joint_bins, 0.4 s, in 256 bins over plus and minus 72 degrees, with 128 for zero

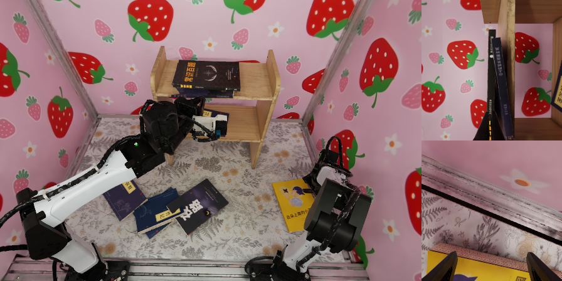R joints -28 96 57 -31 15 37, 289 -512 58, 16 -39 -91, -93 -37 -1, 84. L joints -50 93 94 -2 -25 91, 375 -32 454, 90 -43 -1, -1 2 -100, 3. Camera -120 -62 872, 64 0 -77, 1 -100 1

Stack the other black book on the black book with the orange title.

128 132 127 129 133 145 223 130 122 115 121 136 117 9
